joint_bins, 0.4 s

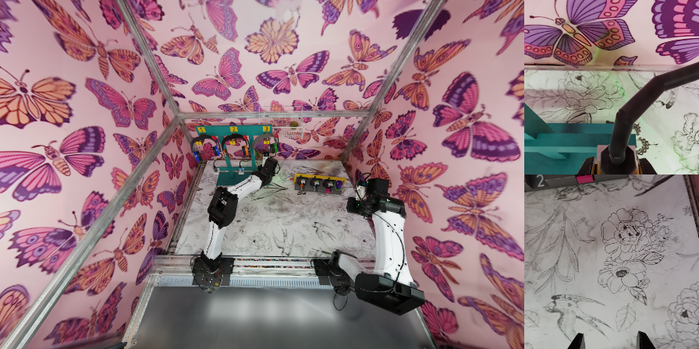R joints -19 61 68 -72 -2 -4, 219 -374 217, 41 -11 -91, -26 -97 0, 33. L joints -35 123 99 -13 -30 -20, 531 36 163, 86 1 -51, 2 -100 1, 27. Camera -107 35 872, 63 3 -78, 2 -100 -2

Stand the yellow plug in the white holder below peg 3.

128 128 128 128 128 128 94 128 127 128 128 128 128 39
